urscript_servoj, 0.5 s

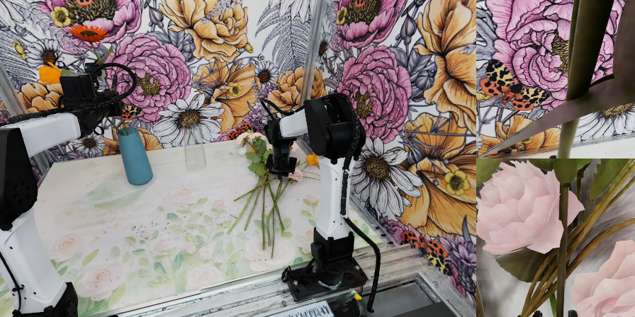R joints 1 108 71 -41 12 34, 381 -333 42, 21 -21 -96, -57 -82 5, 18. L joints -9 100 84 8 2 -2, 548 206 337, 97 -19 -15, -18 -98 3, 3. Camera -284 7 633, 80 -20 -57, -25 -97 0
servoj([0.0254, 1.8889, 1.2381, -0.7197, 0.2104, 0.5866]) # right
rq_move(207) # right
servoj([-0.1616, 1.7530, 1.4593, 0.1372, 0.0296, -0.0390]) # left
rq_move(247) # left

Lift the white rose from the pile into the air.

servoj([0.0242, 1.8895, 1.2320, -0.7149, 0.2127, 0.5792]) # right
rq_move(208) # right
servoj([-0.1626, 1.8427, 1.4887, 0.0515, 0.0357, -0.0318]) # left
rq_move(254) # left
